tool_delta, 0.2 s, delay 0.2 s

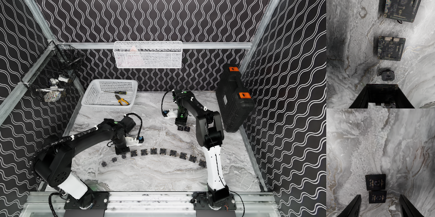R 110 827 550, 0 100 1, 20 -1 98, 56. L -217 815 361, -2 100 2, 30 3 -95, 37. Camera 879, 0 78 63, 100 0 0

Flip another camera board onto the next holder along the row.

R500499526501499500501 L495505526499499499495
